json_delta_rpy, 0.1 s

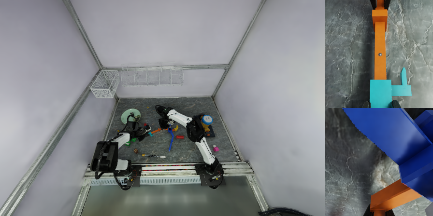R 327 45 41, -10 24 -97, -92 -39 -1, 11. L 271 173 44, 31 -65 -69, -92 -39 -4, 19. Camera -108 38 889, 62 0 -78, -2 -100 -1

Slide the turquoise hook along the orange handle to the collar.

{"right": {"position": {"x": -0.2, "y": 0.3, "z": 0.4}, "rotation": {"roll": 0.1, "pitch": 0.0, "yaw": 0.0}, "grip": 0.00}, "left": {"position": {"x": 2.1, "y": -4.5, "z": 0.3}, "grip": 0.00}}
